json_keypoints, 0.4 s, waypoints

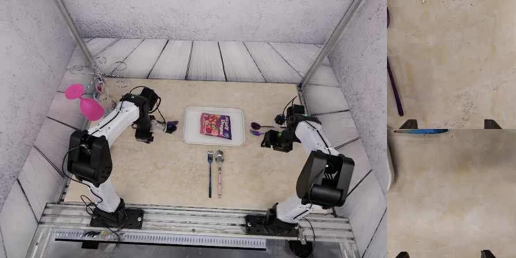R 312 -314 91, 13 23 -96, -11 -96 -25, 55. L 328 212 112, 4 0 -100, -100 -1 -4, 50. Camera -114 -2 927, 51 2 -86, 5 -100 0
{"right": {"points": [296.2, -341.3, 206.2, 316.5, -277.3, 99.8, 307.9, -349.7, 81.2]}, "left": {"points": [322.5, 212.6, 231.7, 293.0, 211.9, 110.3, 362.6, 212.4, 113.3]}}

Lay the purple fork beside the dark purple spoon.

{"done": true}
